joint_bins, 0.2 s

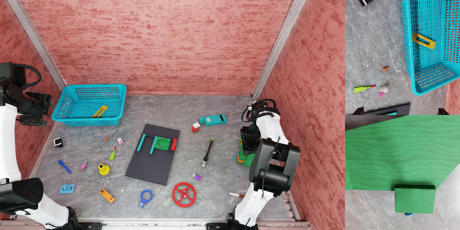R joints -17 105 84 -68 -2 78, 326 -402 102, 2 2 -100, -100 9 -1, 61. L joints 14 92 120 -88 1 -74, 326 382 334, 47 11 -88, 88 -7 46, 61. Camera -123 -66 882, 63 -1 -78, 0 -100 1

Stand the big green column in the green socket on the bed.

128 129 128 128 128 128 160 128 128 128 128 128 128 161
